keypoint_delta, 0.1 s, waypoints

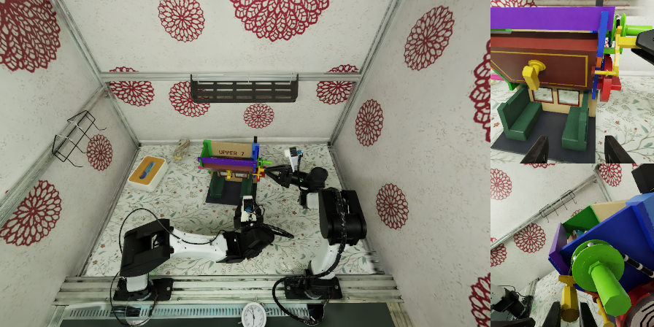R 87 637 493, -97 -9 24, 16 56 82, 13. L 5 692 385, -4 8 100, 100 0 5, 45. Camera 879, 0 77 64, 100 0 0

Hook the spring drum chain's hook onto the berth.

R502514503498509498497503492 L501501500503500501495499500
